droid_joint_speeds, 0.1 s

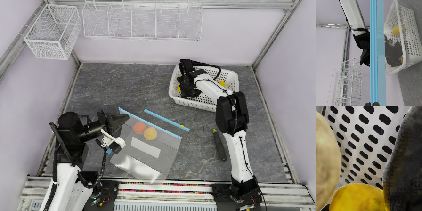R joints 23 138 116 -43 5 95, 529 -98 39, 43 9 -90, -86 -26 -44, 73. L joints 2 36 26 2 61 94, 217 160 266, 49 -87 -8, -9 4 -99, 3. Camera -87 29 845, 53 1 -85, 3 -100 0

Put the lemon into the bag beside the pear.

[0.00, 0.01, 0.03, -0.02, 0.00, 0.00, 0.25, 0.00, 0.00, 0.00, 0.00, 0.00, 0.00, 1.00]
